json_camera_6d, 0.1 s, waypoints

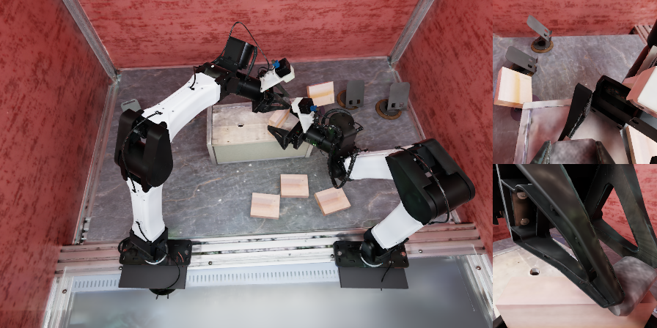R 100 -133 815, -80 -48 35, 59 -72 36, 86. L 107 -178 781, 88 20 43, 2 89 -45, 36. Camera 845, -1 -46 -89
{"right": {"position": [0.100, -0.133, 0.815], "rotation": [-0.081, -0.498, -0.864, 0.590, -0.722, 0.361], "gripper": 0.086}, "left": {"position": [0.107, -0.178, 0.781], "rotation": [0.469, -0.402, -0.786, 0.018, 0.895, -0.446], "gripper": 0.036}}

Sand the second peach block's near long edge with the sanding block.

{"right": {"position": [0.100, -0.133, 0.815], "rotation": [-0.078, -0.490, -0.868, 0.590, -0.725, 0.356], "gripper": 0.046}, "left": {"position": [0.118, -0.189, 0.793], "rotation": [0.490, -0.412, -0.768, 0.014, 0.885, -0.466], "gripper": 0.031}}
